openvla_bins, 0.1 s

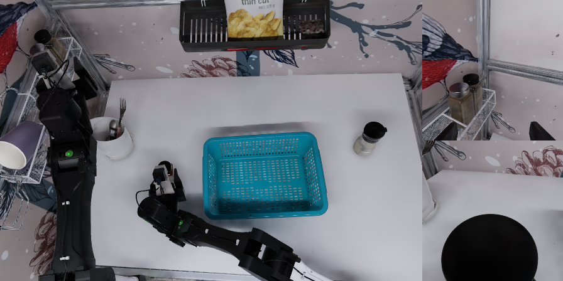R -136 107 1064, -8 -73 67, 99 -15 -5, 43. L -343 -169 779, -37 -81 45, 92 -39 5, 61. Camera 1057, -10 -44 -89

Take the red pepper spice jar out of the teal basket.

128 128 128 128 128 128 0 128 128 128 128 128 128 183
